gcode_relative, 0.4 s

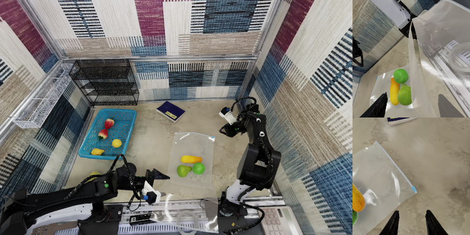R 363 -345 156, 42 44 -79, 60 -79 -13, 36. L 73 -16 176, -2 -92 -39, -75 27 -60, 68. Camera -110 -75 883, 62 -1 -79, -4 -100 -2

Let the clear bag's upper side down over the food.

T1 G91 G1 X0.0 Y0.0 Z0.0 A0.0 B0.0 C0.0 S36.1
T2 G91 G1 X28.3 Y-7.3 Z8.4 A1.0 B15.7 C5.9 S62.9
